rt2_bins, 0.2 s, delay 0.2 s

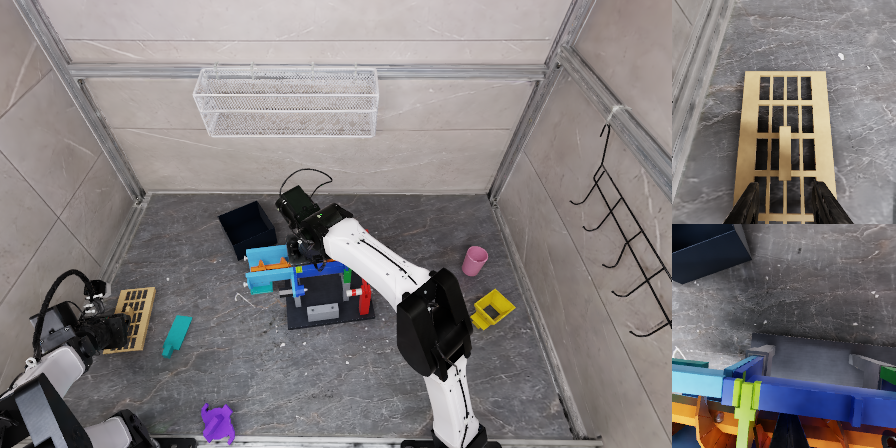R 393 -6 163, 42 16 -89, 24 -97 -7, 0. L 266 437 62, 69 10 -71, 14 -99 0, 35. Camera -115 -77 873, 65 1 -76, 1 -100 0

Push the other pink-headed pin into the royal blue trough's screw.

0 124 127 124 125 133 129 255 128 128 128 128 128 128 160
